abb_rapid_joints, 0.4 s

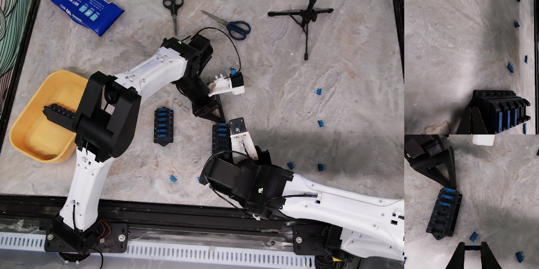R joints 68 81 48 -39 38 49, 200 -82 94, 67 -1 -74, 17 -97 17, 17. L joints -32 138 105 -62 46 44, 308 -29 19, -43 -57 -70, -81 -9 58, 0. Camera -2 -5 845, 31 3 -95, 1 -100 -3
T_ROB_R: MoveAbsJ [68.0,81.4,47.6,-39.0,38.2,48.5], vmax, fine, tool0;
T_ROB_R: g_MoveTo 17.3;
T_ROB_L: MoveAbsJ [-31.6,138.3,104.9,-62.4,45.7,43.9], vmax, fine, tool0;
T_ROB_L: g_MoveTo 0.0;

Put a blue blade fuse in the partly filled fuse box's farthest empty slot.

T_ROB_R: MoveAbsJ [76.2,93.7,49.3,-23.2,61.9,62.8], vmax, fine, tool0;
T_ROB_R: g_MoveTo 2.4;
T_ROB_L: MoveAbsJ [-31.5,139.5,103.8,-61.8,41.8,44.1], vmax, fine, tool0;
T_ROB_L: g_MoveTo 0.3;
